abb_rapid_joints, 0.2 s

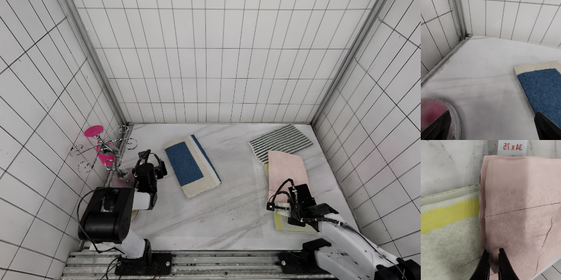R joints 14 53 19 -33 11 -67, 194 -288 31, 42 -9 -90, 89 -18 43, 8. L joints -1 91 23 46 -15 -9, 390 337 97, 90 23 -37, 27 -96 5, 91. Camera -126 63 879, 65 -1 -76, -1 -100 0
T_ROB_R: MoveAbsJ [14.0,52.8,19.3,-33.1,11.3,-66.8], vmax, fine, tool0;
T_ROB_R: g_MoveTo 8.5;
T_ROB_L: MoveAbsJ [-1.5,90.8,22.6,46.0,-15.4,-8.5], vmax, fine, tool0;
T_ROB_L: g_MoveTo 91.4;

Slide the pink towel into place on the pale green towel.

T_ROB_R: MoveAbsJ [13.5,52.2,23.9,-44.4,8.6,-65.7], vmax, fine, tool0;
T_ROB_R: g_MoveTo 0.0;
